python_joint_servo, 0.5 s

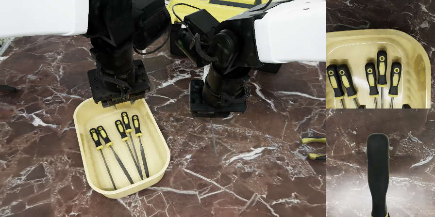R joints 38 102 73 -49 10 37, 307 -99 71, 25 0 -97, -1 -100 0, 3. L joints -41 107 87 -64 -14 -61, 312 89 104, 23 10 -97, 35 -94 -1, 36. Camera -9 -10 481, 63 3 -78, 3 -100 -1
right.servo_j([0.663, 1.782, 1.269, -0.856, 0.178, 0.651])
right.gripper.move(0.003)
left.servo_j([-0.713, 1.861, 1.520, -1.109, -0.243, -1.063])
left.gripper.move(0.036)

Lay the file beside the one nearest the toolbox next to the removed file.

right.servo_j([0.661, 1.839, 1.158, -0.692, 0.175, 0.646])
right.gripper.move(0.000)
left.servo_j([-0.629, 1.980, 1.405, -0.850, -0.237, -0.976])
